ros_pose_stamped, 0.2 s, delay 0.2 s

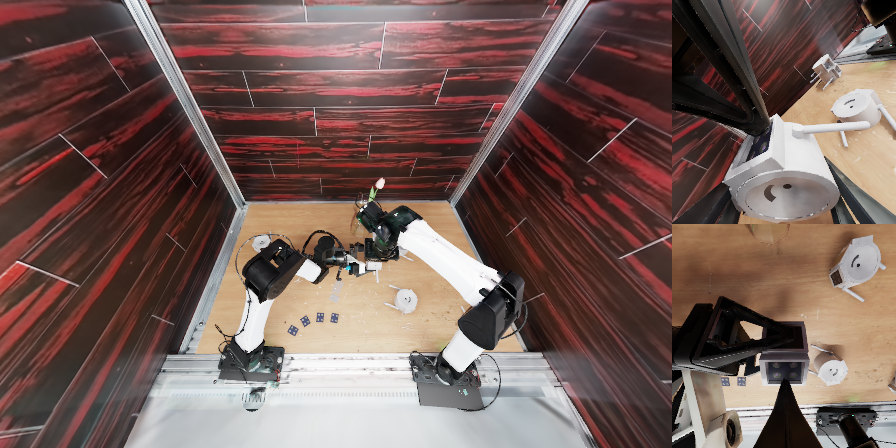R 288 -90 190, 18 1 -98, -1 -100 -1, 0. L 312 -86 135, 0 -100 0, -69 0 -72, 72. Camera -58 26 795, 63 4 -78, 5 -100 -1
right_pose: {position: {x: 0.2876, y: -0.0898, z: 0.1902}, orientation: {x: -0.996, y: 0.005, z: -0.088, w: 0.005}}
right_gripper: {position: 0.0000}
left_pose: {position: {x: 0.3121, y: -0.0856, z: 0.1350}, orientation: {x: 0.265, y: -0.658, z: 0.655, w: 0.261}}
left_gripper: {position: 0.0719}

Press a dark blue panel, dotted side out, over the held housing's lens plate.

right_pose: {position: {x: 0.2902, y: -0.0888, z: 0.1904}, orientation: {x: -0.996, y: 0.005, z: -0.094, w: 0.007}}
left_gripper: {position: 0.0311}
